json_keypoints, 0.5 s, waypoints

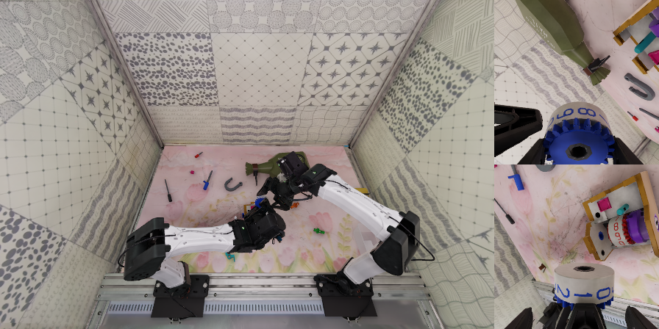R 250 -15 214, 10 57 -82, -37 -74 -56, 73. L 242 5 185, 90 -15 -42, -22 67 -71, 53. Camera -128 62 882, 63 0 -77, 0 -100 0
{"right": {"points": [237.7, -83.2, 311.7, 267.1, 19.5, 239.9, 232.6, -49.3, 187.6]}, "left": {"points": [134.1, 23.4, 235.5, 233.7, 29.8, 159.5, 249.4, -19.4, 211.2]}}

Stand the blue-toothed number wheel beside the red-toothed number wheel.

{"right": {"points": [242.0, -72.1, 288.8, 271.9, 29.4, 215.5, 235.8, -39.7, 164.4]}, "left": {"points": [134.1, 23.3, 235.6, 238.0, 16.2, 173.8, 245.1, -5.8, 196.8]}}
